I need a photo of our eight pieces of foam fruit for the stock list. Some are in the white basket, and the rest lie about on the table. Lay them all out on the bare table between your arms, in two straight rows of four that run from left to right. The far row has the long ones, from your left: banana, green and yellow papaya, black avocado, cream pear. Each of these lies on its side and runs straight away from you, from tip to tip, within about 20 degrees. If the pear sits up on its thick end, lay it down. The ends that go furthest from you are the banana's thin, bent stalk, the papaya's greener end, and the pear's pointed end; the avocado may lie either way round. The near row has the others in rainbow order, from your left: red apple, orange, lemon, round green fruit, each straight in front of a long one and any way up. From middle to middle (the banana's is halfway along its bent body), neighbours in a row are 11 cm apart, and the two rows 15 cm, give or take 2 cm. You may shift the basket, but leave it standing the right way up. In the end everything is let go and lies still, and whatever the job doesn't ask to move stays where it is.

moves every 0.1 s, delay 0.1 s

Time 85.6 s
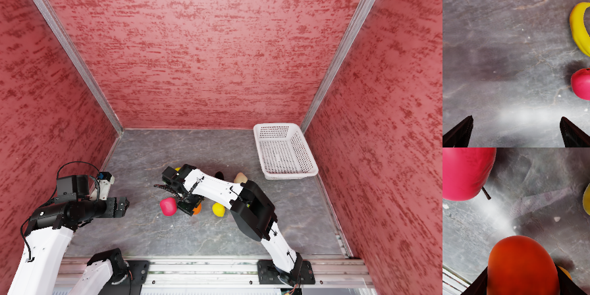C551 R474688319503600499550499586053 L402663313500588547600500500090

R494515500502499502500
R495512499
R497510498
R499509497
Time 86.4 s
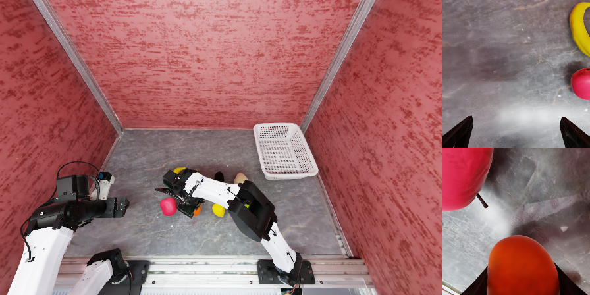C551 R473692319501600501550499587053 L402663313500588547600500500090

R501504499500500499539
R501504500500500499539
R501503500500500500522
R501502499
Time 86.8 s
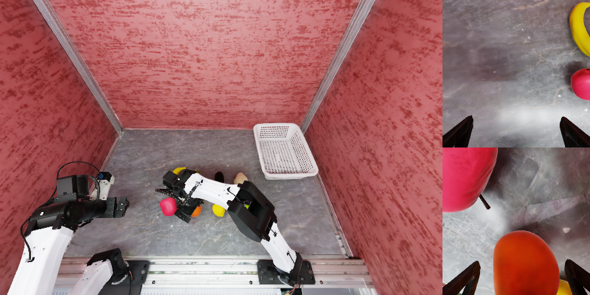C551 R473693318500600501550499587090 L402663313500588547600500500090

R501502499
hold
hold
hold
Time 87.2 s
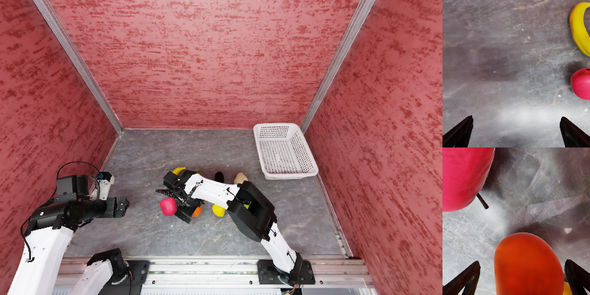C551 R473694318500600501550499587090 L402663313500588547600500500090

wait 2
R500495500
R500490500
R500475500
R500459500
R511444500501504501500
R525436498501508501500
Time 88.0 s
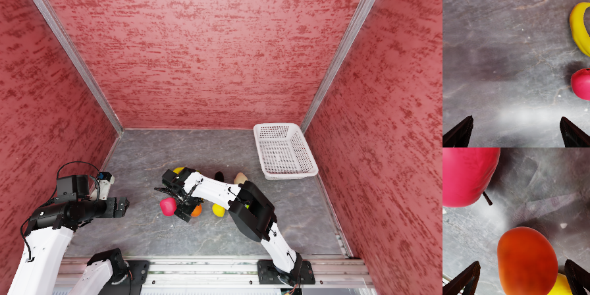C551 R473689318501600500550499587090 L402663313500588547600500500090

R552445494501516500500
R570454494502522501500
R584468495502529501500
R583477497503533501500
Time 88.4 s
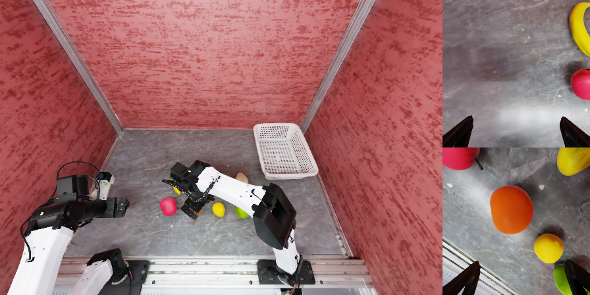C551 R487675315501600500562499579090 L402663313500588547600500500090

R576481499505535502500
R573482500506536502500
R573482501507536503500
R574482500507536503500
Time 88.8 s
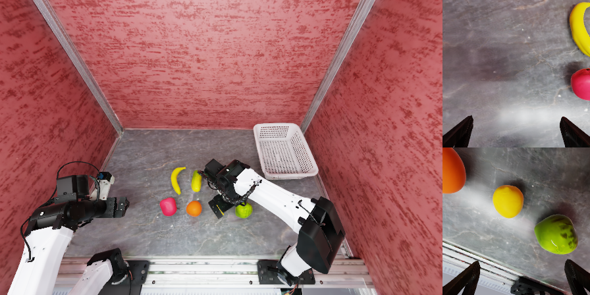C551 R513671313501600501585498552090 L402663313500588547600500500090

R576483498506534502500
R577484496505532501500
R573486494504527501500
R567487492502521500500
